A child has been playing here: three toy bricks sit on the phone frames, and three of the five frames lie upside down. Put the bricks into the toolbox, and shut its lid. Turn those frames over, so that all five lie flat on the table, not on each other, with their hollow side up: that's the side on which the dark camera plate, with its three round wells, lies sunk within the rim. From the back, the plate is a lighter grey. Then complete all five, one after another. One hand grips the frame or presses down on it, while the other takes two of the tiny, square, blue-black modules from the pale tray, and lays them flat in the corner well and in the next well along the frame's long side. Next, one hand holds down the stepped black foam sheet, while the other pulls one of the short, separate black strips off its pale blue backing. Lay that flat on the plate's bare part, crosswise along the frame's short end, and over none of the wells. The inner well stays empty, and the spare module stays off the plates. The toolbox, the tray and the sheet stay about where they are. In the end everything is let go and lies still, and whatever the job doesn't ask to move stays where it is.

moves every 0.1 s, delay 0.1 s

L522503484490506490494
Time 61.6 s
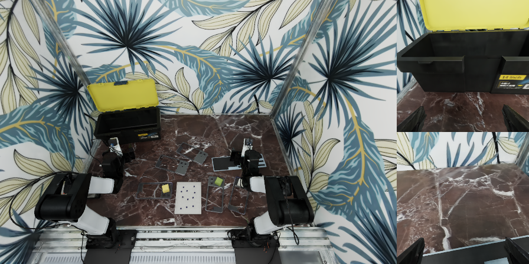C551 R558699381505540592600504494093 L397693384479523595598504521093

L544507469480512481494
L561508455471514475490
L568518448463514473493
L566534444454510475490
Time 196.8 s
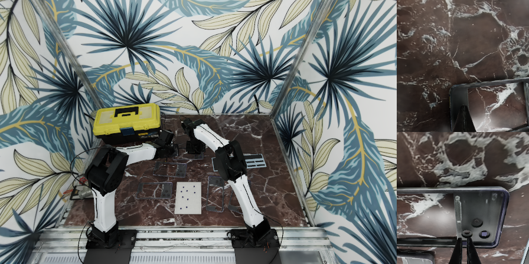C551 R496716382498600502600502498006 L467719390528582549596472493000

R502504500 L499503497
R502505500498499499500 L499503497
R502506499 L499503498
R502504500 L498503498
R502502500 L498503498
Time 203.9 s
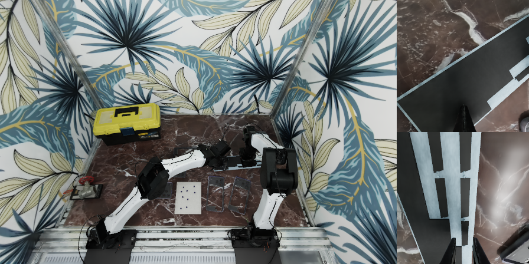C551 R561716365499600501509501400019 L532720367540587528585476454000

L518484514506501490500
L517486513506501491500
L517486513506501491500
L517486513506501491500
L517486513506501491500
L517486513506501491500
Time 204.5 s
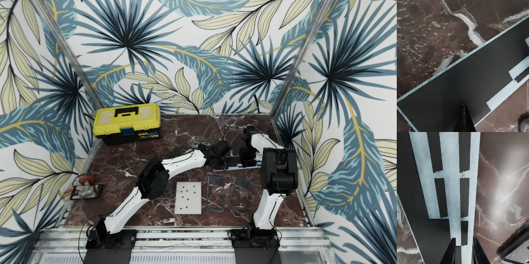C551 R561716365499600501509501400019 L532720367540587529585476453000

L516486512505501491500
L514487510505501492500
L511487509504501493500
L509487508504501494500
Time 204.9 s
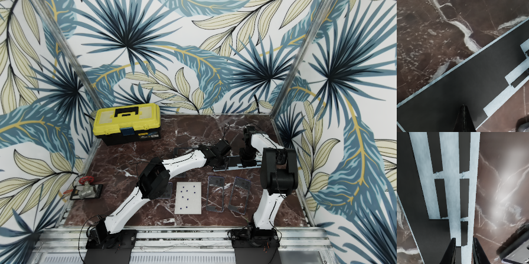C551 R562716365499600501509501400019 L535720369543585530584474452000

L507487507503500495500
L506488505502500496500
L504489503502500497500
L503490502
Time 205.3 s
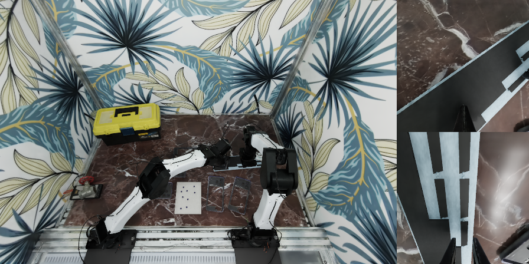C551 R562716365499600501509501400019 L536719370546583531583473452000

L503491501
L501492501
L501492501
L501492500
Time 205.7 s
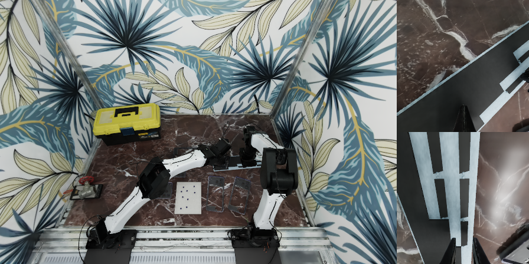C551 R562716365499600501509501400019 L536719371547583532583472452000

L501492500
L501493500
L501493500
L501493500
L501493500
L501493500
L501494500
L500495500
L500496499
L500497499
